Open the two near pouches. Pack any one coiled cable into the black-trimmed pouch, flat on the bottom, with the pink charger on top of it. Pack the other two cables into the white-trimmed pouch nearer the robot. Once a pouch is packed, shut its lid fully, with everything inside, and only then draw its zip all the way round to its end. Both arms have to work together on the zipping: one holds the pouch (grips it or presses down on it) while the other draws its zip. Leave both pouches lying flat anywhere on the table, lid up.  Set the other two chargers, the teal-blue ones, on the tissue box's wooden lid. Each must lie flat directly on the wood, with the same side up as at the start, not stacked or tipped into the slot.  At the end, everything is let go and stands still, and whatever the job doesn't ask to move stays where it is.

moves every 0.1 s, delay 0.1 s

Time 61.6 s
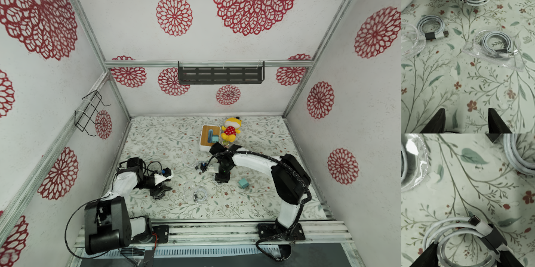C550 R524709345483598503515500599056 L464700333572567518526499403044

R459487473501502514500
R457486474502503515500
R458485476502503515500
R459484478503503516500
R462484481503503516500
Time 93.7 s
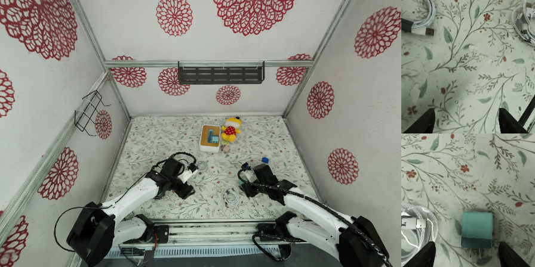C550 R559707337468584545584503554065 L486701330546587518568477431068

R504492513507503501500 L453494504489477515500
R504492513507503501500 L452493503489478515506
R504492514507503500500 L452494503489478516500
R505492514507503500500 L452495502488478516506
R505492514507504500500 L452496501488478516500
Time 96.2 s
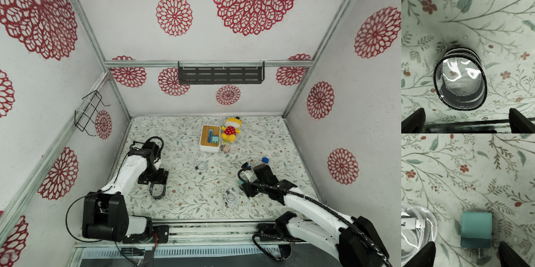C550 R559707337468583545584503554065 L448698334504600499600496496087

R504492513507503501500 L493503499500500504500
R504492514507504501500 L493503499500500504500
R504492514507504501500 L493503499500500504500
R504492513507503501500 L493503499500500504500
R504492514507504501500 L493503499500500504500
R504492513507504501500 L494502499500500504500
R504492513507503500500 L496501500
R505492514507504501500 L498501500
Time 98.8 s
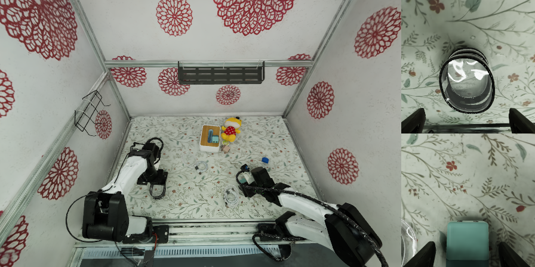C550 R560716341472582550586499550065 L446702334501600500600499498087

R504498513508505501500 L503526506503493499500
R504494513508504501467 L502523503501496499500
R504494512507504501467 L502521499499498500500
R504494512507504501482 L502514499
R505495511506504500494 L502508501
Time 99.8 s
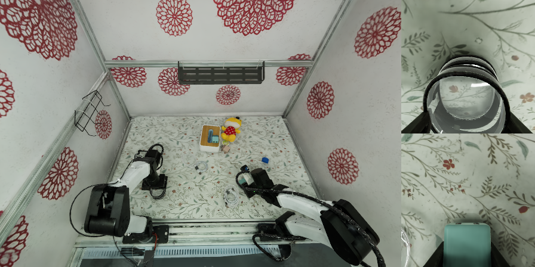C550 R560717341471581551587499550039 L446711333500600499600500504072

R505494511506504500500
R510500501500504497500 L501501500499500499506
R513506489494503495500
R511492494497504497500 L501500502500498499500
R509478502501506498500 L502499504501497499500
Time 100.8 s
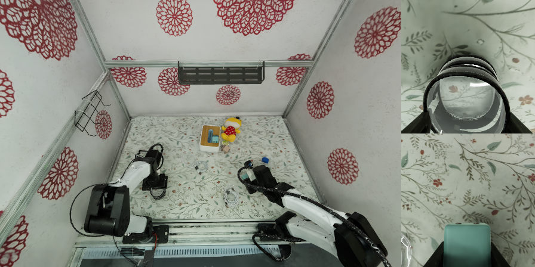C550 R562706345479578559591494541039 L449711333500600499600501506072

R481471523502508501500 L528497504
R479478523501510501500 L529497504501498498500
R476485522499511500500 L531496504501498498500
R469487526498511500500 L537496504
R478486521500510500500 L528496504501498498500
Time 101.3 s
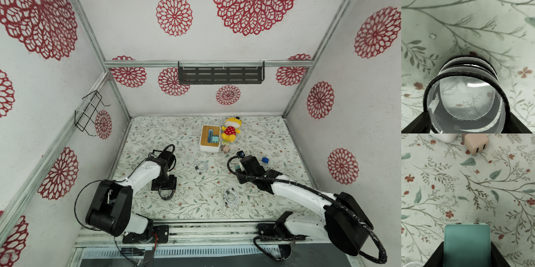C550 R550700354484579559594494533039 L460711332499600499600501503072

R478485522501511500500 L529496504501498498500
R477486522501512500500 L532496502501498498500
R471487526500512499500 L538496502
R469486527500512499500 L539496501500499498500
R471485527500513499500 L538496501500499498500
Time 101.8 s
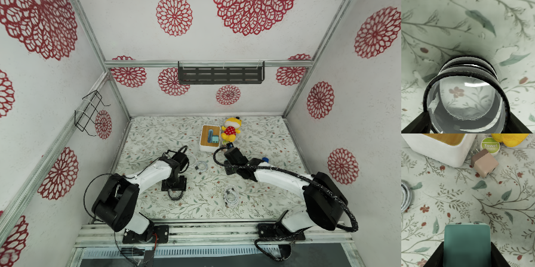C550 R538696364490579560597494523039 L473711331499600500600501500072

R472486527500513499500 L537496500499499499500
R473488527500513498500 L537496499
R474490527500513498500 L536496498499499499500
R475490527500513498500 L534496497
R485493519500510498500 L525497498498499500500
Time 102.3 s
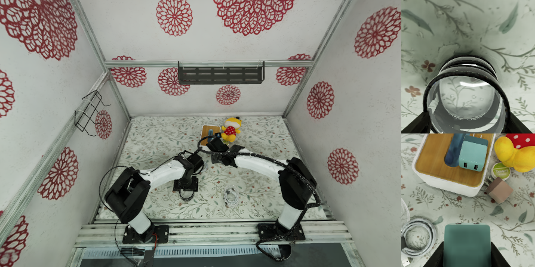C550 R523692376497579561599495511039 L487711330500600500600500497072

R496495509500507497500 L514497499
R505498501499505496500 L505497499
R506499500499503497500 L501497498
R503498501500502498500 L501497499
R501498502 L501497500
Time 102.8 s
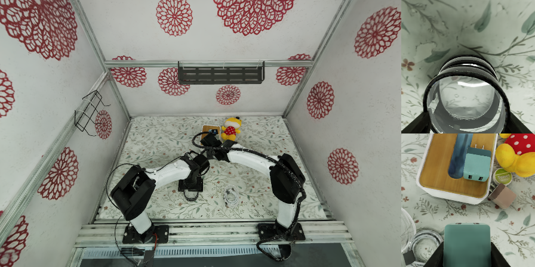C550 R522691378501580561600494506039 L490711330500600499600500498072

R501497502 L501497500
R501497502 L501497500
R501497502 L502497499
R501497502 L502497499
R501497503 L502498500
R501498502 L501498500
R501498502 L501498500
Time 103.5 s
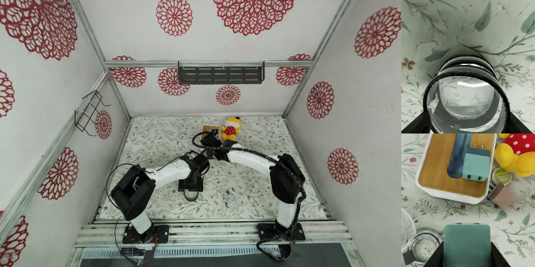C550 R522691378501580561600494506039 L490711330499600499600500498072

R501498502 L501498500
R501498502501501498490 L501498500
R501498502501501498504 L501498500
R500498502
R500498502
R500499502
R500499502
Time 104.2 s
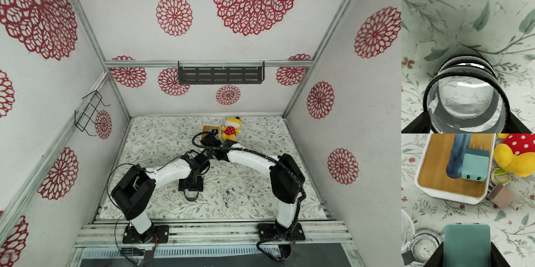C550 R522691378502579561600494505039 L491710330500600498600500498072

R500499502
R500499502
R500499502
R500498502
R500499502
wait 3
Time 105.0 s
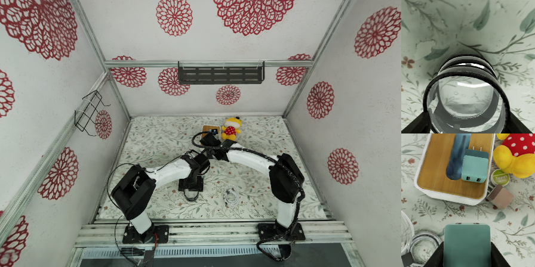C550 R522691378503579561600493505039 L491710330499600498600501499072

R500504514497505497500
R499509528495510495500
R500511531494511494500
R502511530495511495500
R504506530496511497500
R497500535498510499500
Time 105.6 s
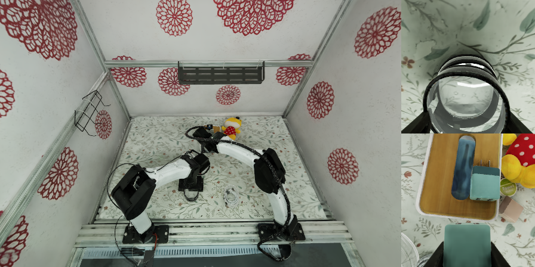C550 R516694390511581558599490496039 L491710330499600498600501499072

R499500526499508500500
R498503525500506500500 L510500501501500499500
R498505523500505501500 L518499502
R494504528502505502500 L522499502502500499500
R496505525502505502500 L521499501
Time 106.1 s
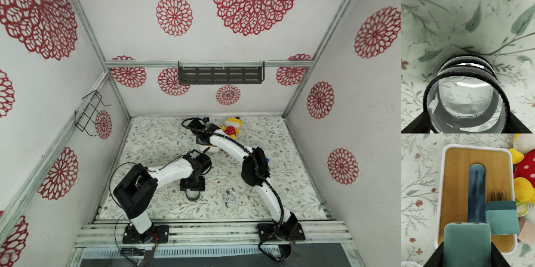C550 R509692403510579560599495489039 L495710331500600499600500498072

R503505515500504500500 L512500500
R506503505498502499500 L511501501501500499500
R508500499 L512501500
R507498498498501500500 L514501500501502499500
R505499499 L514501500
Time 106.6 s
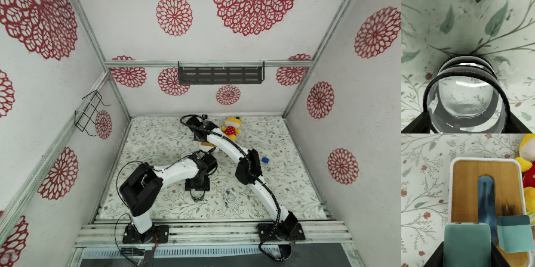C550 R508692406510579561599497487039 L500710330501600499600499498072

R504500499499500500500 L512501500
R503498499 L511501500
R503499499 L506503499501501500500
R503497499 L500504498500501501500
R504497500 L497504498
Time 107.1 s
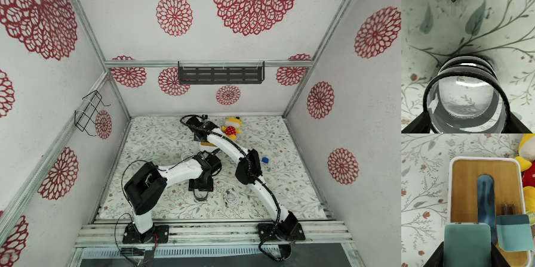C550 R508693406511579561599496487039 L503711330501600499600499496072

R504497500 L497504499
R505497500 L497504499
R504497500499500501490 L497504499
R504496500 L497504499
R503493501500500502504 L497504499
R503493501 L497504499
R502493501500500502490 L497503499
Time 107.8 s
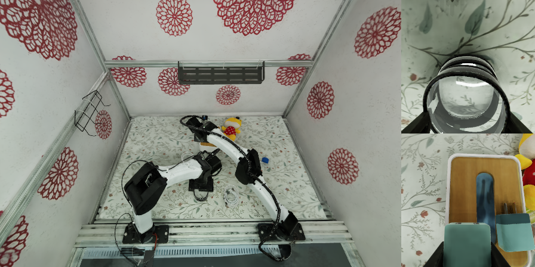C550 R508694405511579560599495487039 L503711330501600499600499496072

R502493500 L498502499
R502493500500499502504
R502493500
R502493500500500502490
R501489501
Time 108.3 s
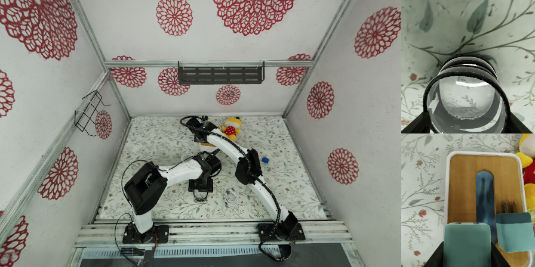C550 R508695405512580559599494487039 L503711330500600499600500496072

R501488501501499503504
R501488501
R501489501
R501488501501499503490
R501488501
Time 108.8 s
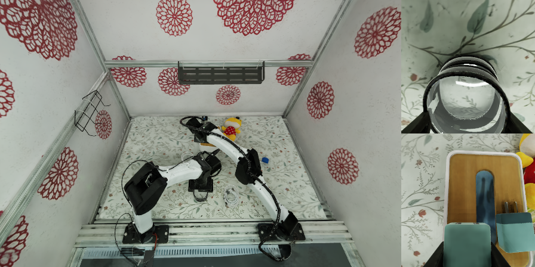C550 R508695405512580559599495487039 L502711330500600499600500496072

R501487501501499503504
R501487501
R501487501501500503490
R501486501
R501486501501500502504
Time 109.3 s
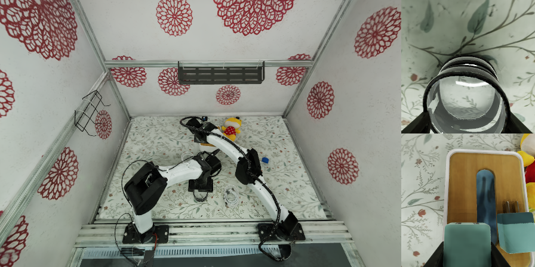C550 R508696405512580559599495487039 L502711330500600499600500496072

R501486501
R501486501
R502491500500500502490
R503493500
R502493500500500501504
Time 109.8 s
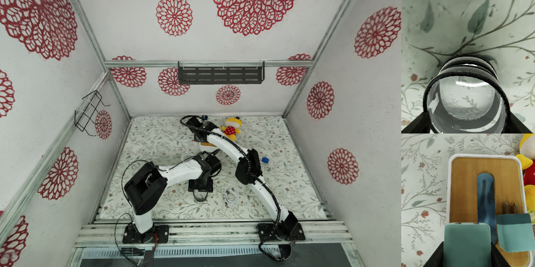C550 R508694405511579560599496487039 L502711330500600499600500496072

R500497502502500503500 L508490500499501492500
R498501504503500505490 L517479500499502483500
R499503504503500505490 L516476499499503475500
R497497505504500507504 L513473500499503469500
R498493504504500506500 L508474502499502466500
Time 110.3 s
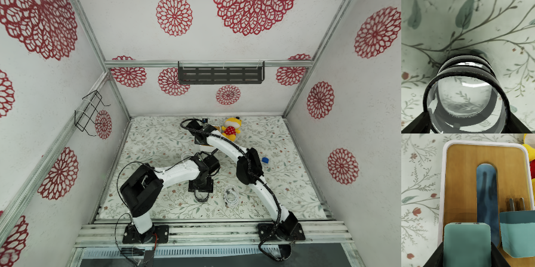C550 R509701405512580559599494487039 L503709328514599498599486494072

R500493502503500505490 L508476503499503465500
R500490502503500505490 L511477503500504464500
R500488502502500504504 L512476503501504463500
R500487503502500504514 L513474505502505463500
R500487502501500504513 L513472506503505462500
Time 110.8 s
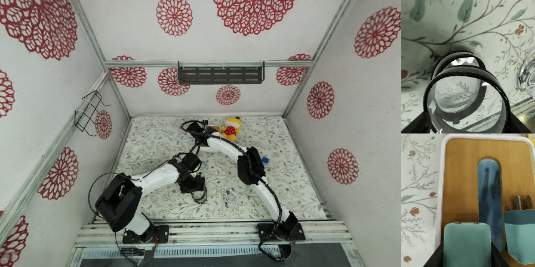C550 R509702405511579560599496487042 L499706328546589495589454497072

R505488498499501501509 L512471507505505462500
R511489492496501498500 L510471506506506461500
R511475488496501498500 L509474506505506462500
R509460486497501498500 L508476507505506463500
R506459488 L510477506506506470500
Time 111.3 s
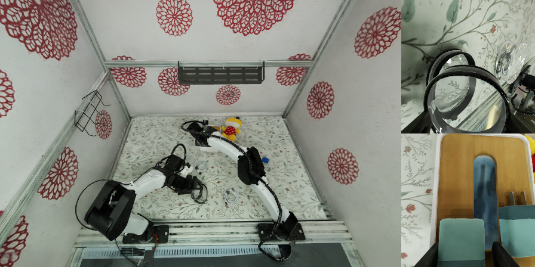C550 R510699403513581557599493487051 L497705328574567494567426499072

R495457492501500506500 L505484505504504477500
R487463494501498510500 L501490503502501482500
R477461495502497514500 L494497503500499485500
R479468495502497512500 L497495502500500488500
R491482480497496510494 L500494503501500491500
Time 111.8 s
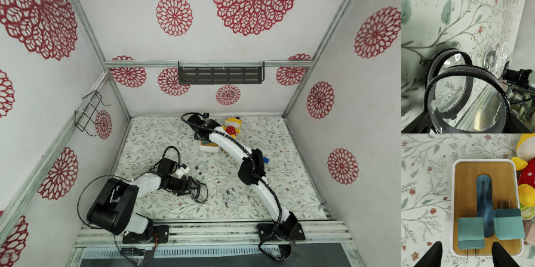C550 R505682404503578563599506488051 L495705329585553495553415500072

R504501464491495507494 L502494503502500495500
R511500454489494509500 L501495504502500497500
R502483468496495512500 L501495504
R499478472498495515492 L501495504
R501487470496495515492 L501495504
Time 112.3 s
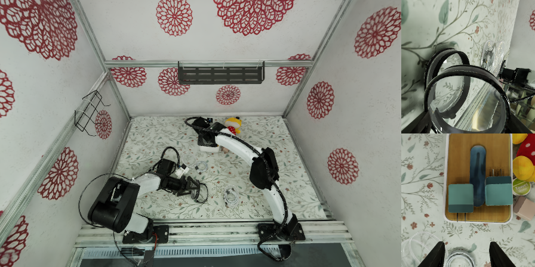C550 R511684390497585553599509491042 L496705328585552495552414500072

R509500460492495513500 L501495504
R505499469493496511500 L501495504
R505499471494496512493 L501495504
R506501471494495513493 L501495504
R512507462492495512500 L501495504
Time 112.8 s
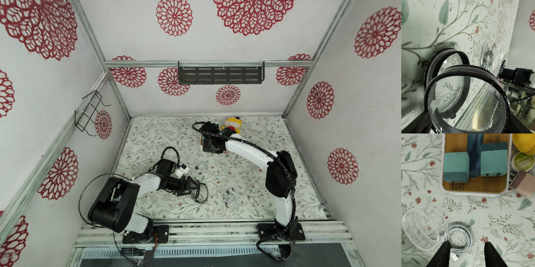C550 R516687376487589544598517494032 L495705329586552495552414500072

R507503470493495511500 L501495503
R505502472494496512492 L502495502
R505504470493496513492 L502495502
R510510462491496512500 L502496502
R507506469492497511500 L502495502
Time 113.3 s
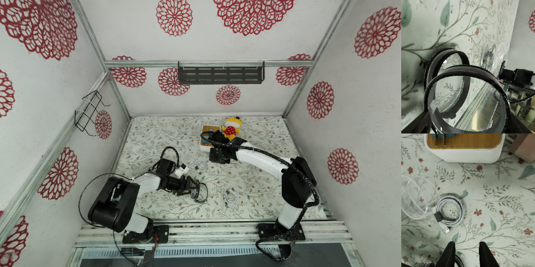C550 R522692362477591534597525497025 L495705329586552495552414500072

R499505469492497512492 L502495502
R493508467491497513492 L502495502
R492512461490496513495 L502495502
R483513461489496513492 L502495502
R471512462489495513493 L502496502
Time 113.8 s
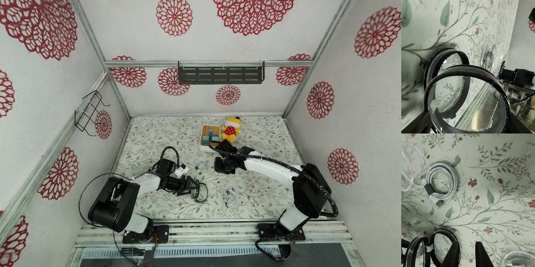C550 R523697349468592523594534495013 L495705329586551495552414500072

R463512464489494513500 L502496502
R470510472490495511500 L502496501
R472514472490496509500 L502496501
R473519472490496508500 L502497501
R473521470490496507500 L502497501
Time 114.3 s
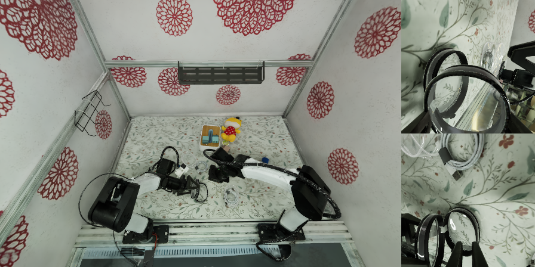C550 R512700339456589513589545496010 L495705329586551496551414500072

R481517477491497505500 L502496501
R488515482492498503490 L501497501
R493516485494498502490 L501497501
R495519483494498500500 L502497500
R497520482494498499500 L502497500
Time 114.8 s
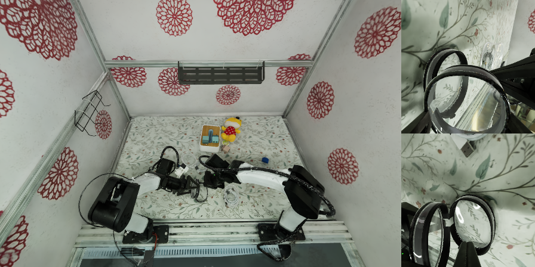C550 R507705333453588507588548496000 L495705329586551496551414500072

R498517484494498499500 L502497500
R499515486494498500500 L502497500
R499513489495498500500 L502497500
R498510492496498499500 L502497500
R497506495497499499500 L502497500
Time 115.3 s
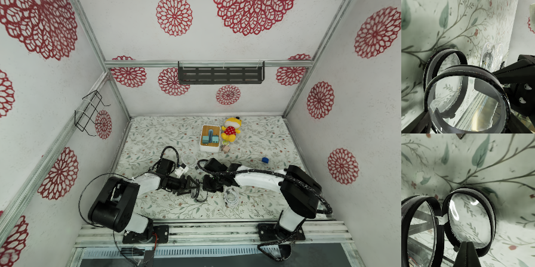C550 R506708330454588505588547495000 L495705329586551496551414499072

R496503498 L501497500
R496501498 L501498500
R496500498
R498502496
R499503496
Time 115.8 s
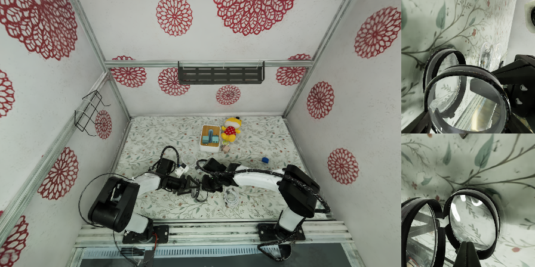C550 R505708331453588505588547495000 L496704330586550495550414499072

R499503496
R499503496
R499503496
R499503496
R499503496
R500502497
R500500498
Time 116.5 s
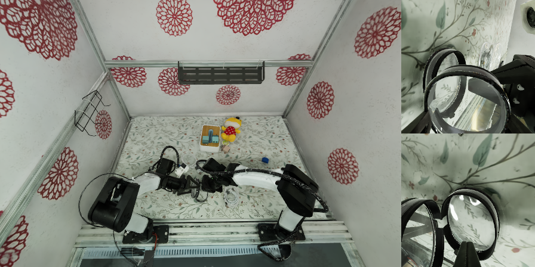C550 R505709330454589503589546494000 L496704330586550495550414499072

R499500498
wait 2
R499511497500499500500
R499522495
R499529495 L500499500500500500514
R501532495 L500500500500500500513
R501521497 L500500500500500500508
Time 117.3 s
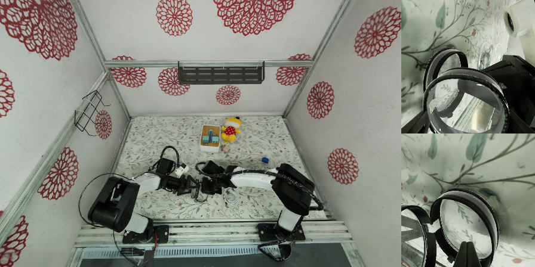C550 R505716328456590501589544495000 L496704330586550495550413499084

R499510499
R499504499 L488492501500500502500
R501505498 L477484501500499504500
R503505498 L470475501500499509500
R503506498 L469473494499501515500
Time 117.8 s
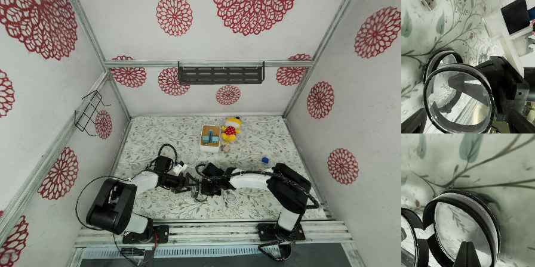C550 R504717329454589502588546495000 L491698333586551499551414497084

R504506497 L469480488497502522500
R504506497 L465488486495502526500
R500504498500499499515 L468501484500505523495
R497502498500499499515 L473510485505508517495
R494500498500500499527 L478515485511512513494
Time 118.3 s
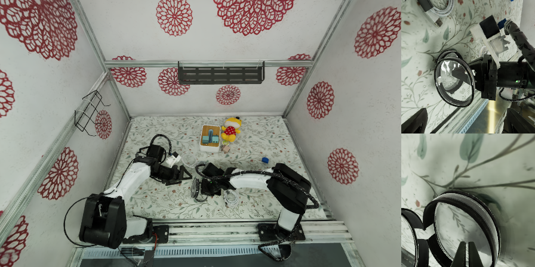C550 R503716329453588502588547496014 L483688333575566501566426488080

R494500498500500498517 L481513490515514509500
R494500498500500498525 L482514492517515508494
R495501499500501497516 L482516493517515507495
R495500499500501497524 L482517493518516507493
R496501499500501497516 L483517494519516507495
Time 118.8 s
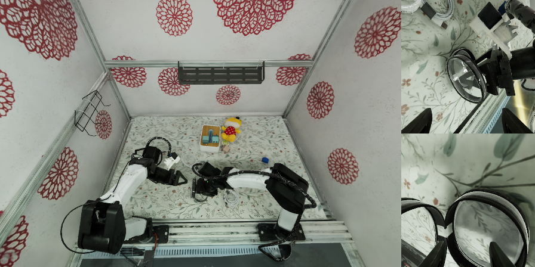C550 R498714329452588502588548497053 L479690333572570505565436460070

R495500500500501497524 L483517495520516506494
R496501500499501497516 L484517496520516506500
R495501500499501497524 L484516497521516506493
R496501499500501497516 L485516497521517506495
R499503499500501497509 L485515497521517505494
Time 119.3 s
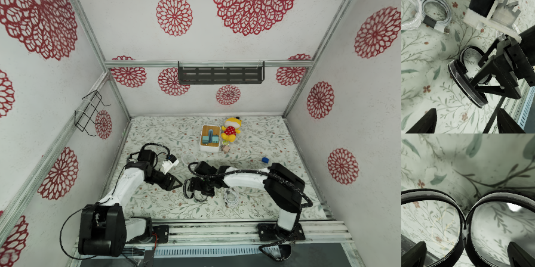C550 R494711329451587502587549497091 L474693333571570510557452433060

R503505499500501496500 L485515497521517505500
R504490501500501497467 L486515496520516505493
R504475501500501497467 L488514496518516504495
R503469502500501498482 L491511495515513503500
R504469508503495498492 L491511495515514502500
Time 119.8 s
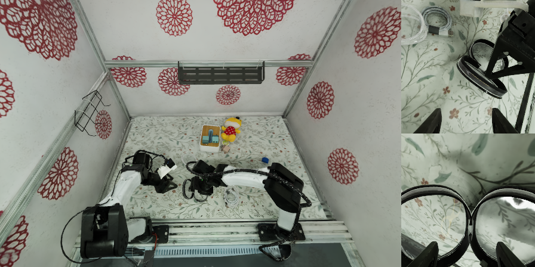C550 R493708329454589501589546496059 L469696334569570516545475414052

R508473512505489497493 L491512494516515502500
R510480516507483496500 L491513494517516502492
R512488520508479495500 L491514494518517502492
R513498520508476493505 L495512493512513501495
R513507519508473491505 L498509492506509500500
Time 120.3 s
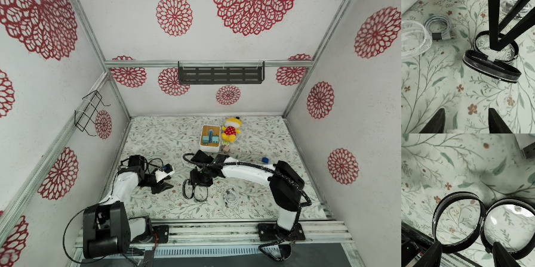C550 R494699336456590501589543514054 L465699335570568521531498405045

R513509518507472491506 L501507492501505499500
R514507518508472491500 L501507491498502498500
R513505519508472492500 L501507491496501498500
R513505519508472492500 L501508491495500498500
R513506520508472492506 L501508491495500498500
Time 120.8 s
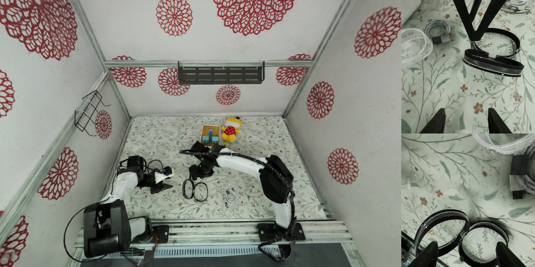C550 R495700344464593497583533545060 L465698335571567522526504403044

R515507521508472491506 L501508491495500498500
R515507521508473491506 L501507490494499498500
R516506521508473491500 L501507490494499498500
R516507521508473491500 L501508490494499498500
R516507521507473491500 L501508490494499498500
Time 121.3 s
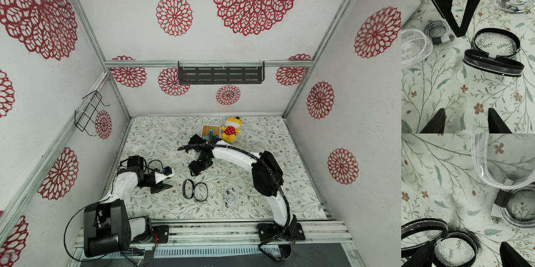C550 R497701353472596497566522572068 L465698336571567522526504403044

R516507521507473491506 L501508490494499498500
R516507520507473490506 L501507490494499498500
R516507518507473490506 L501507490494499498500
R515507517507473490500 L501506492495499499500
R516508515507473490505 L501505493495499499500
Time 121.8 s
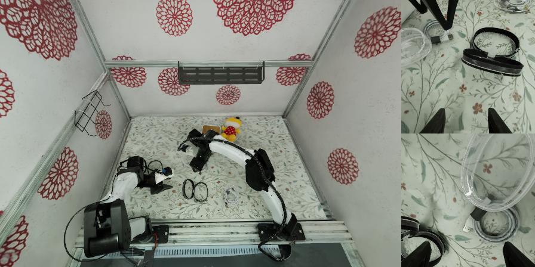C550 R498702362479598500542509590076 L465699335571567521526503403044

R516508514507473490500 L501505493495499499500
R514507509504480492500 L501505493495500499500
R513508508502487494500 L501505493495499499500
R512510507500492495500 L500505493496499499500
R511511508500495496500 L500505493496499499500
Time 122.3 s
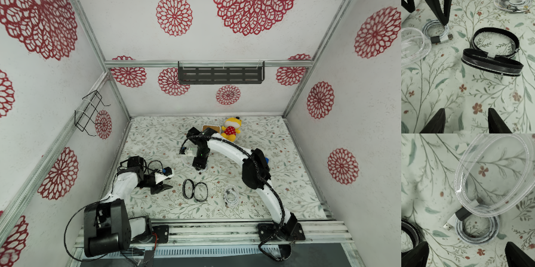C550 R500703366485599502521501598079 L465699335571567521526503403044

R510511509499497497500 L501505493496500499500
R509511508499497497500 L501504494496499499500
R508510509500497498500 L501504494496499499500
R507508506500498498500 L501504494496499499500
R507507504 L501504493496500499500
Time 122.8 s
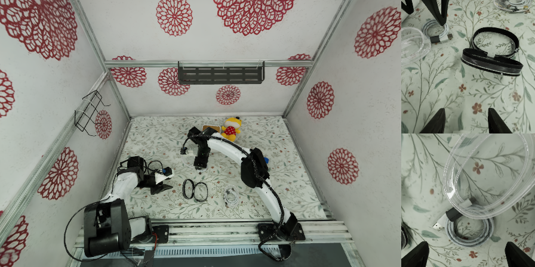C550 R501705368487599502517500598079 L465699335571567521526503403044

R506506503 L501504493496500499500
R506506503 L500504494496500499500
R506506502 L500504495496499499500
R506506502 L501504494496499499500
R506506502 L501503495497500499500
R506506502 L500503495497500499500
R506506502 L500503495497500499500
R506506502 L500503495497499499500
R505506501 L501503495497500499500
